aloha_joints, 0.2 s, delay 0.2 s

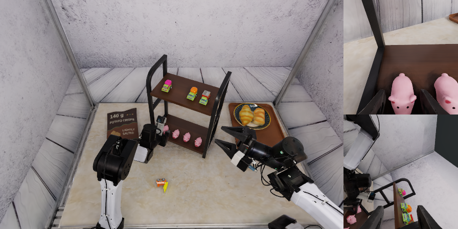R joints 25 51 38 25 -42 -57, 228 -77 377, 39 91 17, 31 -30 90, 46. L joints -18 119 54 40 8 2, 493 123 61, 82 -41 -41, -45 -89 1, 47. Camera -147 86 893, 67 0 -74, -1 -100 0
[-0.315, 2.071, 0.943, 0.702, 0.140, 0.040, 0.53, 0.437, 0.893, 0.666, 0.445, -0.735, -1.002, 0.53]

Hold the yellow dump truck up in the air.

[-0.316, 2.049, 0.926, 0.671, 0.150, 0.036, 0.54, 0.437, 0.893, 0.666, 0.445, -0.735, -1.003, 0.53]
